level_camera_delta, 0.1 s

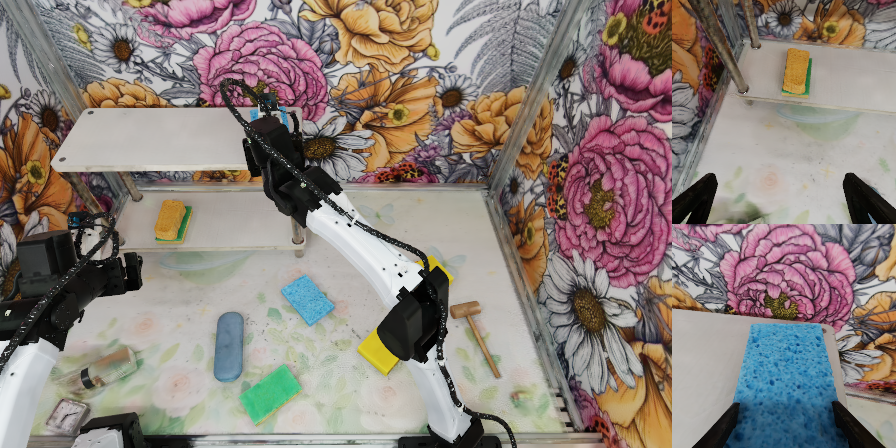R -121 496 633, -20 26 95, 98 0 21, 65. L -416 626 419, -11 62 78, 99 0 14, 93. Camera 880, 1 77 64, 100 -1 0

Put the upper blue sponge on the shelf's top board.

R501504507500500500488 L498509505497499499501
